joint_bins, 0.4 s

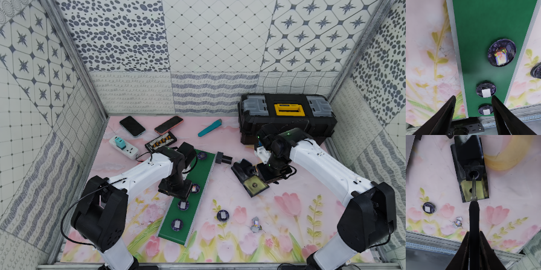R joints 23 94 82 -74 2 4, 285 -179 152, 5 1 -100, 33 -94 1, 14. L joints -32 97 70 -63 -2 -11, 257 152 85, -1 0 -100, -35 -94 0, 59. Camera -111 59 887, 64 0 -77, 0 -100 0

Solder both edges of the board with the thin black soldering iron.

127 132 128 132 128 127 0 128 128 128 128 128 128 168
